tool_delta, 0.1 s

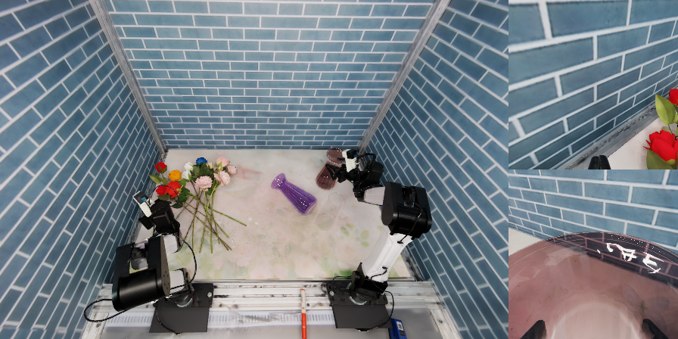R 382 715 656, -51 17 84, 85 0 52, 69. L -425 720 427, -79 17 59, 60 -1 80, 0. Camera 876, 1 76 65, 100 -1 0

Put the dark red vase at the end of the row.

R497499500500498501523 L500500500500500500500
